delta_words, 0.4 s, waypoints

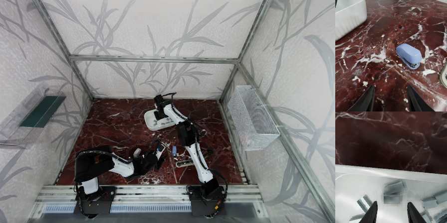R -37 869 649, -16 93 34, 91 0 42, 41. L -14 861 345, 54 51 67, 77 1 -64, 48. Camera 901, 2 78 63, 100 -3 0

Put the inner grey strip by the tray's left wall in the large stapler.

R down 23 near 2 tipnear 1 close 1 L right 0 tipaway 0 open 1
